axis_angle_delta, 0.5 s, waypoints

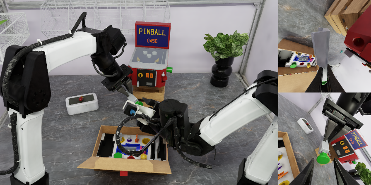R 261 -12 174, 88 45 -12, 36 -49 79, 48. L 324 32 185, 7 -46 -89, 47 -77 44, 8. Camera -357 22 678, 81 -3 -58, -4 -100 0

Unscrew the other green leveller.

right position: -0.2 0.2 0.2; rotation: 0.89 0.45 -0.10 27.8; gripper: 4.8
left gripper: 0.0
